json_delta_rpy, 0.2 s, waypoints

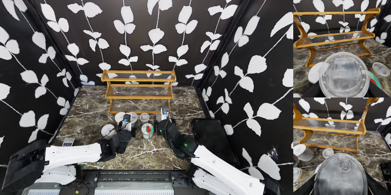R 266 -153 205, 86 14 -50, 15 -99 -2, 74. L 275 24 184, 94 -22 -25, -23 -97 -1, 58. Camera -54 -59 797, 64 -1 -77, 0 -100 1

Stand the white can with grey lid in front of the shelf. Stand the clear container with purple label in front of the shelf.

{"right": {"position": {"x": -20.0, "y": -10.0, "z": -25.0}, "rotation": {"roll": -1.0, "pitch": 0.4, "yaw": -2.9}, "grip": 0.64}, "left": {"position": {"x": -20.0, "y": 0.0, "z": -20.0}, "rotation": {"roll": -1.2, "pitch": -0.4, "yaw": 1.3}, "grip": 0.46}}
